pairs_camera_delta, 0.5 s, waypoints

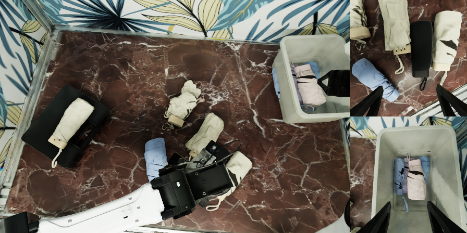R 450 -101 642, -7 -23 97, 100 -3 6, 64. L 47 163 633, 17 6 98, 79 59 -17, 93. Camera 764, 0 -32 -95

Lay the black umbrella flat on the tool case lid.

R: position x=+6 y=+7 z=-18 rotation rx=-0.5 ry=+2.2 rz=-0.1 grip=+1 | L: position x=+21 y=+13 z=+19 rotation rx=-0.3 ry=+1.3 rz=+1.2 grip=+1
